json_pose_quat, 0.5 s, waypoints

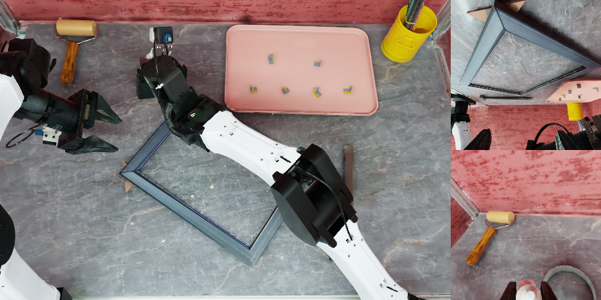R 524 169 142, 83 44 -34, 35 -88 -31, 17. L 345 224 154, 1 -65 -76, 100 0 2, 54. Camera 15 13 836, 40 -1 -92, 0 -100 1
{"right": {"position": [0.524, 0.169, 0.142], "rotation": [0.232, -0.816, -0.062, -0.526], "gripper": 0.017}, "left": {"position": [0.345, 0.224, 0.154], "rotation": [0.251, 0.666, 0.660, -0.240], "gripper": 0.054}}

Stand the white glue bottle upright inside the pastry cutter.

{"right": {"position": [0.565, 0.158, 0.104], "rotation": [0.132, -0.825, -0.220, -0.504], "gripper": 0.003}, "left": {"position": [0.340, 0.222, 0.151], "rotation": [0.249, 0.661, 0.661, -0.254]}}
